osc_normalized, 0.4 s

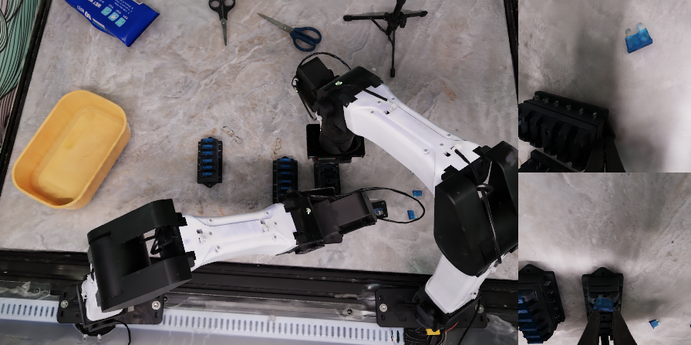R 282 -121 63, -2 -4 -100, 1 -100 4, 10. L 190 -116 19, 39 -27 -88, -92 -16 -36, 0. Camera -2 -5 845, 31 3 -95, 1 -100 -3

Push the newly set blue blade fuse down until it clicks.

[-0.004, 0.004, -0.028, 0.004, 0.019, -0.009, 0.92, 0.001, 0.002, 0.001, -0.001, 0.000, 0.000, 1.00]
